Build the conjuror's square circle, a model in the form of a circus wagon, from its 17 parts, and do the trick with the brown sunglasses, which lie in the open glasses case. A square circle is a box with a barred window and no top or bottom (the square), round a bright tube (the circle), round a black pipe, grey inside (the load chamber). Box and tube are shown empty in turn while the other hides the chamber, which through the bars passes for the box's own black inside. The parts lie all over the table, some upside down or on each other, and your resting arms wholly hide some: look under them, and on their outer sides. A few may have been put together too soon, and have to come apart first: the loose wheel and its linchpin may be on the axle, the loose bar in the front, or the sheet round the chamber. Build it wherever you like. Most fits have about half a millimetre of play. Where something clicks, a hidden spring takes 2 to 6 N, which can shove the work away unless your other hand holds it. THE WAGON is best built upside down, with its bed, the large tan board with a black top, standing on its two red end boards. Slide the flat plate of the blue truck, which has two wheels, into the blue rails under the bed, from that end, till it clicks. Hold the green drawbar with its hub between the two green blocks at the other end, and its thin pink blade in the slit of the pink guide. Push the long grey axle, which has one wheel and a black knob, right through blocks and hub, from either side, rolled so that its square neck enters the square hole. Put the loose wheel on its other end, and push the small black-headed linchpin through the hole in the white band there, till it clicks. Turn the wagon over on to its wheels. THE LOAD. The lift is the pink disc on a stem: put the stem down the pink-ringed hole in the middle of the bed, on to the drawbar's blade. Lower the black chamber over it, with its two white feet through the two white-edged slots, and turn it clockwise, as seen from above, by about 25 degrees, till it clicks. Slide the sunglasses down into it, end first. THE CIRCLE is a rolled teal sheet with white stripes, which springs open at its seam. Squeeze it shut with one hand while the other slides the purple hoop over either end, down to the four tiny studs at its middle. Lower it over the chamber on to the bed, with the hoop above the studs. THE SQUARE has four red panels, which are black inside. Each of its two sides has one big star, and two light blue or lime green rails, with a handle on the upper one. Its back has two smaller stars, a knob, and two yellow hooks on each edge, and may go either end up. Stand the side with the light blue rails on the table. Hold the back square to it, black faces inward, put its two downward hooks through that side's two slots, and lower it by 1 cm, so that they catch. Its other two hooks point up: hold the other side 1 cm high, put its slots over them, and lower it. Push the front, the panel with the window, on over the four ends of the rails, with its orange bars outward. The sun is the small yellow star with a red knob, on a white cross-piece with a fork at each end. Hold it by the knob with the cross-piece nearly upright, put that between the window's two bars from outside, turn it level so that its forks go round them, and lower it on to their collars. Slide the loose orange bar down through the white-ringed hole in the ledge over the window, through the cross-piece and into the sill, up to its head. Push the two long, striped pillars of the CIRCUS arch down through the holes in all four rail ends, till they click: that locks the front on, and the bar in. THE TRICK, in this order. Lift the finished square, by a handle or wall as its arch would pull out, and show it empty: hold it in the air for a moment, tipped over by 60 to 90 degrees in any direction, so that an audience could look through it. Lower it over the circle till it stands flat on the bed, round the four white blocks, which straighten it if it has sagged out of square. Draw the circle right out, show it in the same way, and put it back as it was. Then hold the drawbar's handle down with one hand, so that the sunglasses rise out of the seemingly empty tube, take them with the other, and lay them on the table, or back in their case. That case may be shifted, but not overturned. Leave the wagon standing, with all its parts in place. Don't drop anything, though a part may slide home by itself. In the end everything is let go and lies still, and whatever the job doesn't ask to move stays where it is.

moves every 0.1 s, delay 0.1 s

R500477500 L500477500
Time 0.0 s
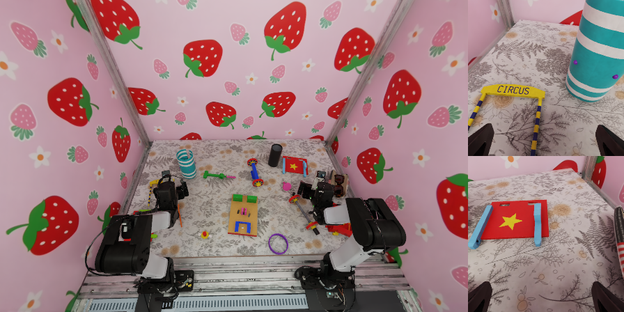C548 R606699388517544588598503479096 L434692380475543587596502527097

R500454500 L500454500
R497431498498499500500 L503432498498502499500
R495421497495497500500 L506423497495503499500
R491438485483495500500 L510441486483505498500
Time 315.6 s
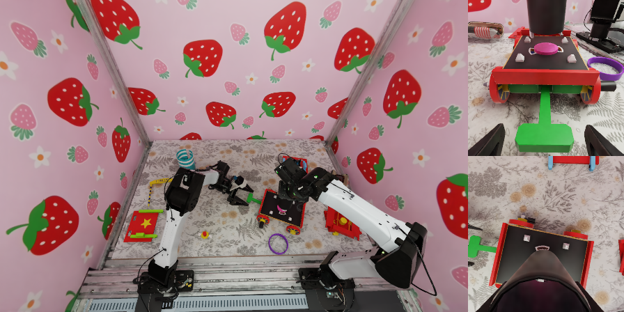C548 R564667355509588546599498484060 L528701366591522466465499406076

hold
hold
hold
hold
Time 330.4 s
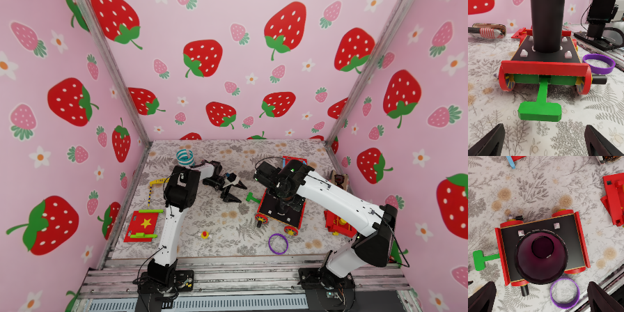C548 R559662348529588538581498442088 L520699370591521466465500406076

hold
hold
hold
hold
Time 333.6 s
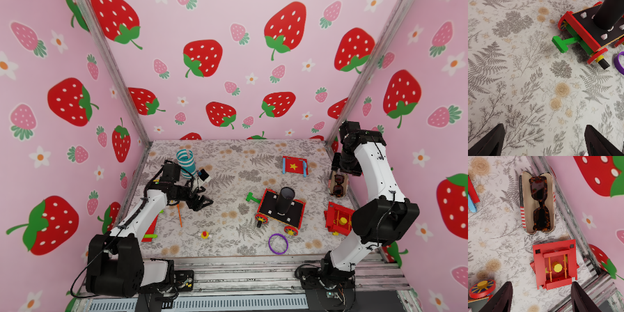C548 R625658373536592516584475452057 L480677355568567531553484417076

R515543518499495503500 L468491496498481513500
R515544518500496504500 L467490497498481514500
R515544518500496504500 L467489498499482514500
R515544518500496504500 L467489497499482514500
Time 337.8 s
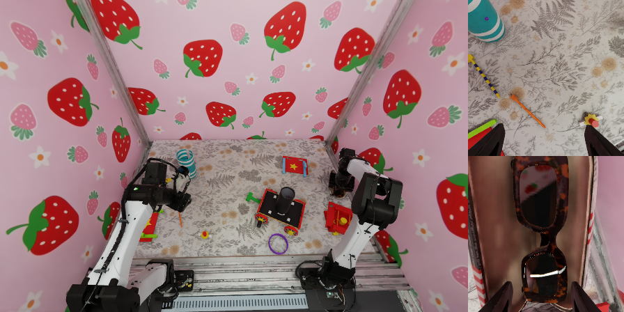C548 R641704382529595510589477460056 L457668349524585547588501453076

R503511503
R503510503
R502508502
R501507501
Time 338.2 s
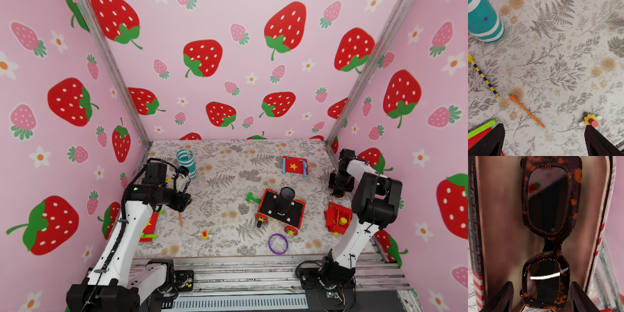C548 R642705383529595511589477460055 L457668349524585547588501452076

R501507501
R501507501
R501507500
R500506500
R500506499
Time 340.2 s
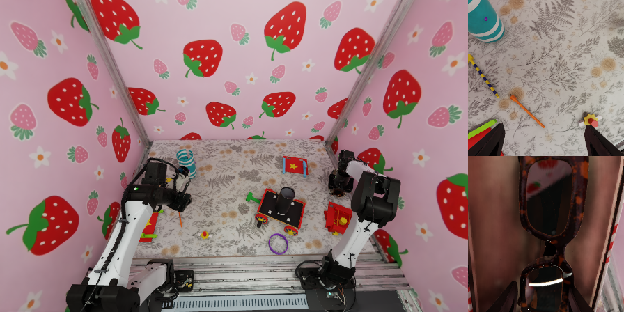C548 R642709383529595510589477460043 L457668349524585547588501452076

R499493502501500500490
R499493502501500500495
R500493503502500500495
R499487504503500499495
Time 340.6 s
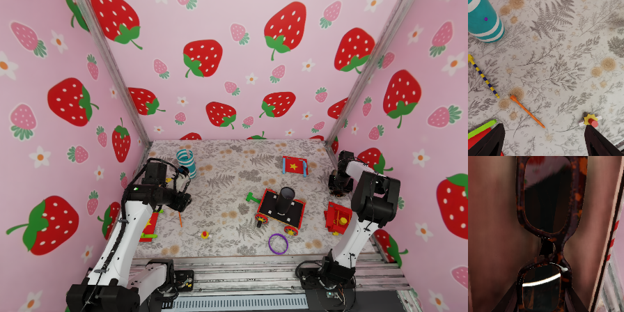C548 R642709383529595510589477460042 L457668349524585547588501452076

R498481505503499498505
R496473503503499498500
R496464502503500498500
R494457503504500498500
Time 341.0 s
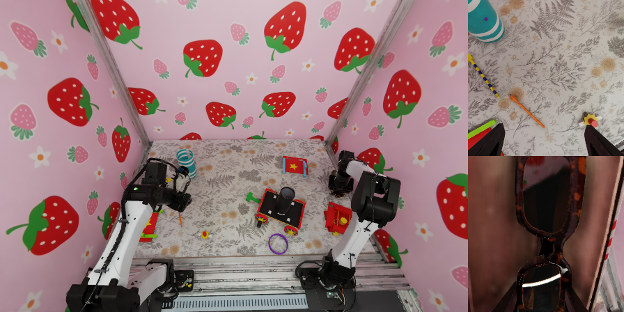C548 R642707382528596508589477461041 L457668349524585547588501452076

R493455503505500498500
R493457502504500498500
R493459500504501498500
R494468500503501498500
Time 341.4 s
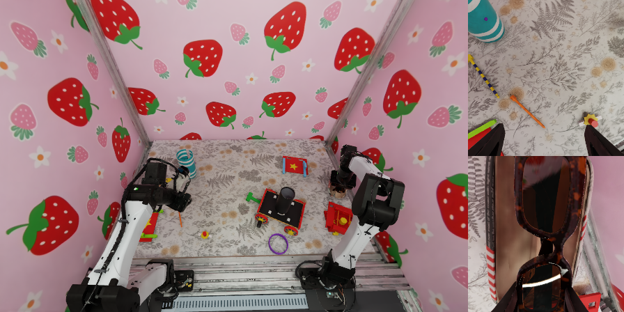C548 R640698382528595510589477461041 L457668349524585547588501452076

R496477500503501498500
R498483501503501498500
R500485503504501498500
R500485505505501498500
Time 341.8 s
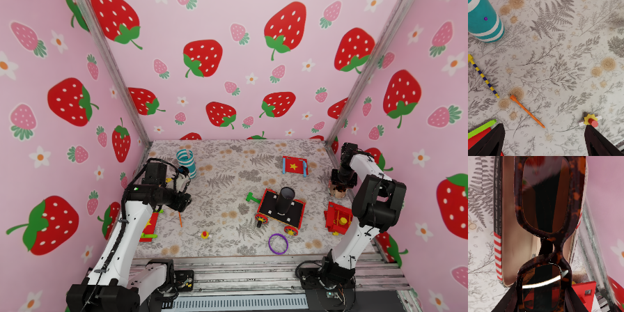C548 R639695381527596508590478462041 L457668349524585547588501452076

R500485506505501497500
R500486506505501497500
R501489505504500498500
R502494503
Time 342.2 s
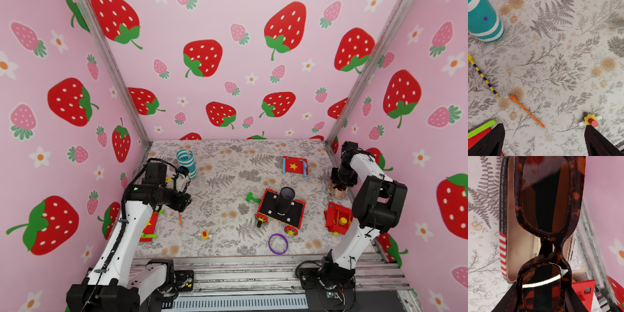C548 R638692381528595511589478461041 L457668349524585547588501452076

R503499502
R503501501
R502501501
R502501500
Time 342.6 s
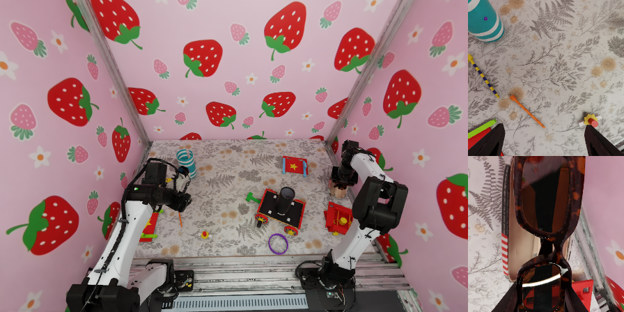C548 R638691382529595512589478460041 L457668349524585547588501452076

hold
hold
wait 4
R499486500502500499500 L512495497
R499471500504500498500 L525490494502500499500
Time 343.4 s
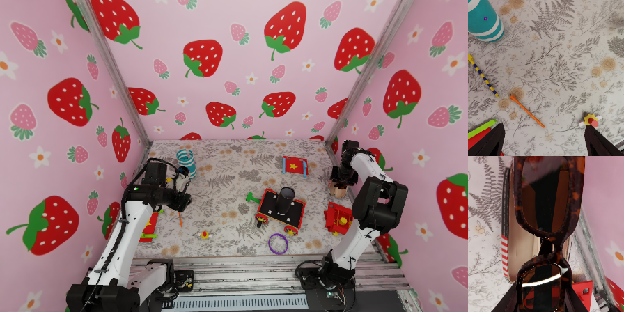C548 R638691382529595513589478460041 L457668349524585546588501453076

R500457500507500497500 L534485492503500498500
R500460499507500497500 L524484495504498498500
R499459497506500497500 L521480497505495498500
R498461496505500497500 L524477499506494499500
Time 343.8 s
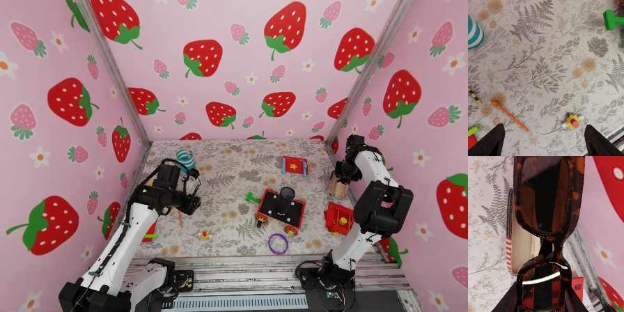C548 R639680383532593520588478458041 L467667345528585544586499448076

R497458496505500497500 L532473497507495498500
R497468496504500498500 L522475500507495498500
R496465496505499498500 L519476501506493498500
R495464496505499498500 L522475501507493498500
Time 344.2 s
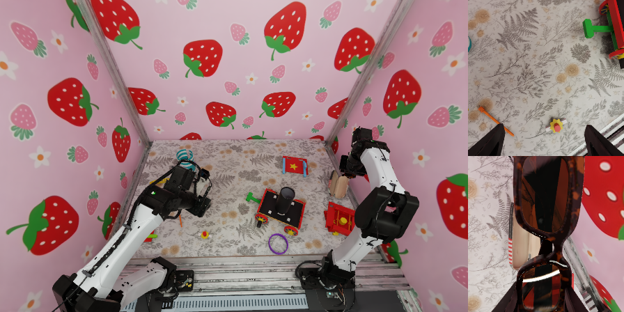C548 R640668383535590526587478456041 L477663343530584546585499447076

R495457497506499497500 L532472499507494498500
R495466498505499498500 L523477501506494498500
R495465497505499498500 L520478502506492498500
R496465496504500498500 L522478501506492497500
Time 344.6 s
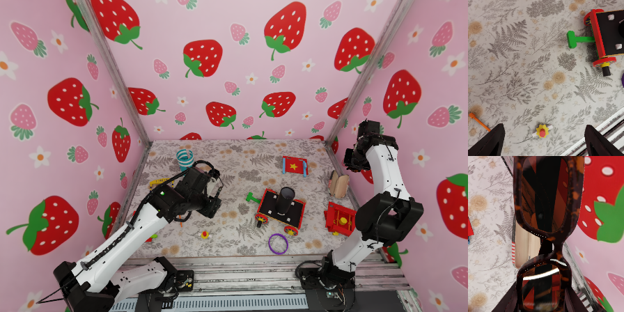C548 R640655383538587533587479455041 L487658340530582548586499448076

R496458497505499497500 L531474499507494497500
R496469498504499498500 L522477501506495497500
R493472497504500500500 L521477502506493497500
R490471497504500502500 L523476501506493497500
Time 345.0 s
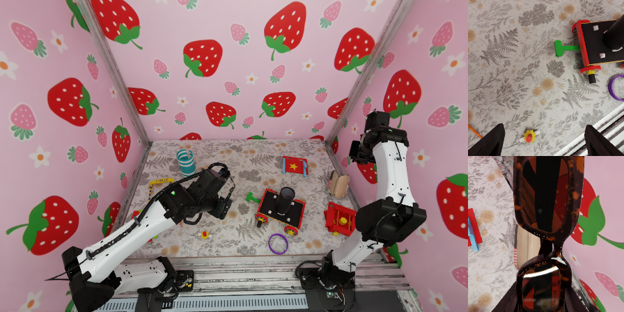C548 R640644383541583538586479453041 L496655338531581550585499448076

R487462499506500503500 L532473498507495497500
R481471501507501508500 L536472497507495497500
R475489501504501514500 L535472498507494497500
R472504502501501518500 L532473498507494497500
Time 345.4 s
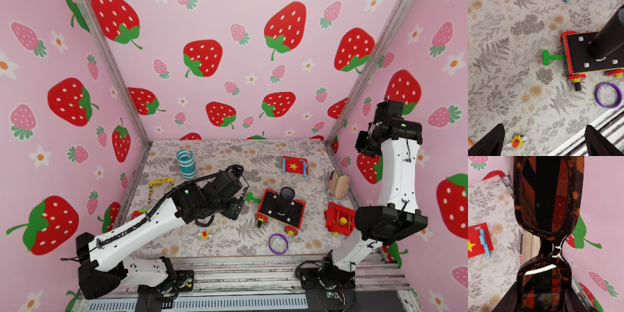C548 R637628382541578547586485450041 L508650336532579552585499448076

R470511504500501521500 L531474498507494497500
R468513505501501522500 L531474497507494497500
R468515505501500522500 L531474498507494497500
R467515506501500522500 L532474497507494497500
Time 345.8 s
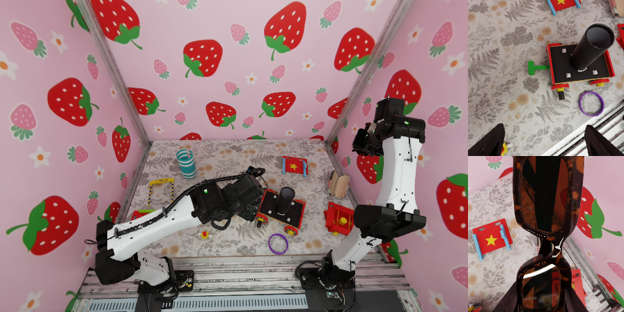C548 R631628382529582549586500448041 L520644333534577555585500448076

R466516505501500523500 L532474497507494497500
R467516504501500522500 L531475497507494497500
R463517501500501525500 L518481500506495498500
R460512499501502526500 L504487502505495499500
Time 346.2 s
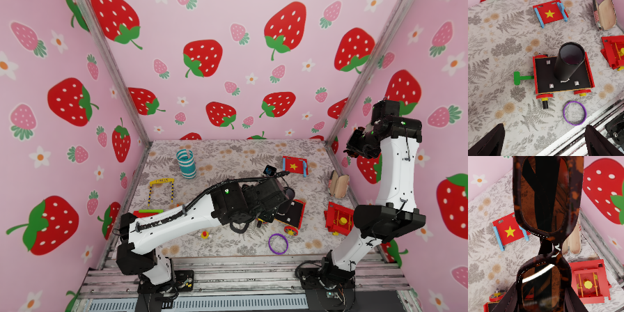C548 R624632382515586548583516447041 L533639330535574557586499449076

R457508497501503528500 L496491504504495500500
R455507496500503529500 L496490504504496499500
R455507495498504530500 L497489505504497499500
R455508494496504531500 L498490505504497499500
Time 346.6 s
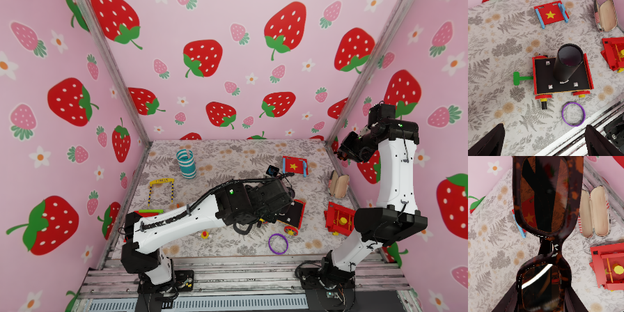C548 R614635381497587549575534443041 L533638330534574558587500450076

R455507492495504531500 L499491504504498499500
R456506489494504531500 L500495502502498499500
R456503487493504530500
R456501487492504530500
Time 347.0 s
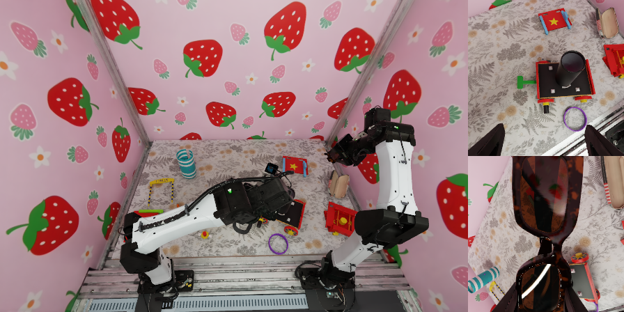C548 R604637379477586546560549437041 L533636331533572562588500453076

R456500486491504530500
R457500485490504530500
R459499484488504530500
R459497484488504530500
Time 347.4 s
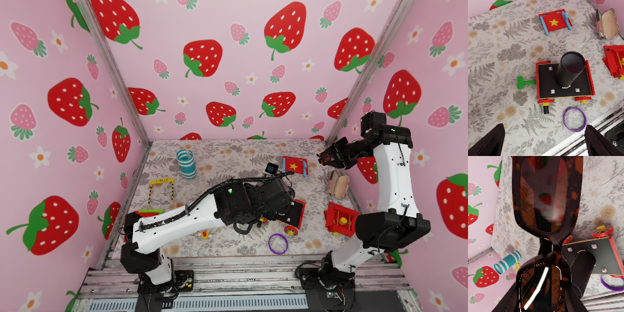C548 R594637375459581542543557430041 L533636331533571562588500453076

R460495483487503530500
R461495482486503530500
R462492481486503529500
R463491480485503529500
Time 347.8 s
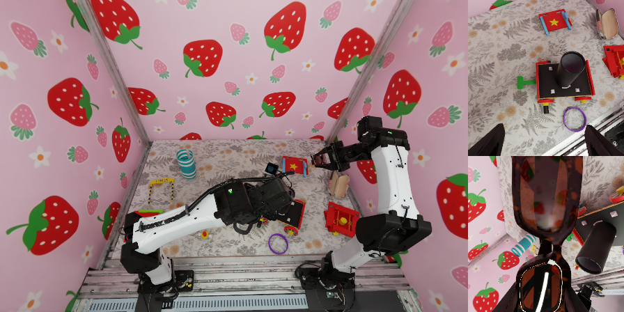C548 R584637371441572536523557421041 L533636331533571562588500453076

R464489480484503529500
R466488480483502529500
R468488480481502528500
R470487480480501527500
